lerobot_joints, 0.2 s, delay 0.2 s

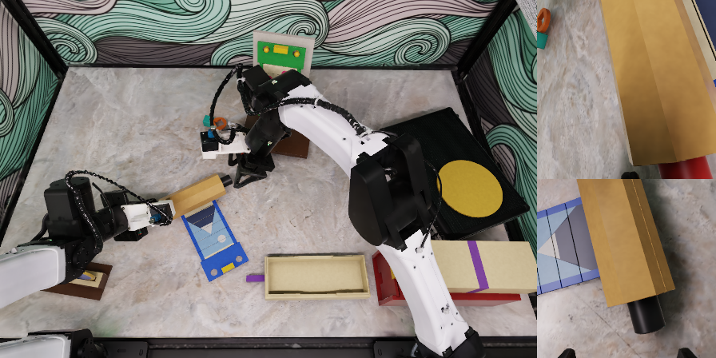R joints 34 143 128 -69 -35 -66, 364 58 71, -25 51 -82, 96 26 -13, 56. L joints 2 81 18 18 25 80, 308 242 42, 66 -40 -63, -74 -19 -65, 0. Camera 11 -5 708, 47 -1 -88, 0 -100 1
{"right_j1.pos": 34.3, "right_j2.pos": 142.9, "right_j3.pos": 127.9, "right_j4.pos": -69.1, "right_j5.pos": -34.6, "right_j6.pos": -66.2, "right_grip.pos": 59, "left_j1.pos": 1.8, "left_j2.pos": 81.2, "left_j3.pos": 18.3, "left_j4.pos": 18.2, "left_j5.pos": 24.7, "left_j6.pos": 79.5, "left_grip.pos": 0}

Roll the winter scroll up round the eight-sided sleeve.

{"right_j1.pos": 34.5, "right_j2.pos": 143.9, "right_j3.pos": 128.7, "right_j4.pos": -67.7, "right_j5.pos": -34.0, "right_j6.pos": -70.1, "right_grip.pos": 61, "left_j1.pos": 4.3, "left_j2.pos": 72.0, "left_j3.pos": 15.2, "left_j4.pos": 9.9, "left_j5.pos": 26.9, "left_j6.pos": 81.1, "left_grip.pos": 0}
